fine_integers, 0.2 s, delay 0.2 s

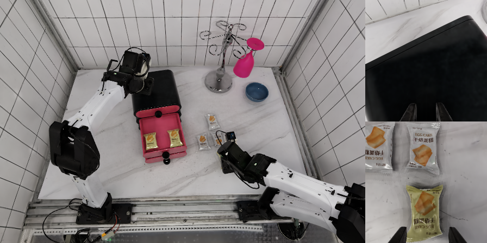R 191 -183 63, 52 5 -86, 15 -99 3, 45. L 469 149 201, 60 -19 -78, -31 -95 0, 22. Camera -109 22 884, 50 -2 -86, -3 -100 1
19130,-18301,6333,-30055,-2400,-8420,4487,46931,14937,20052,28325,-4485,10046,2225

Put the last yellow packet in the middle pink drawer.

18840,-18164,5225,-29774,-2645,-8198,4572,46392,14947,17798,28678,-4641,9147,2168
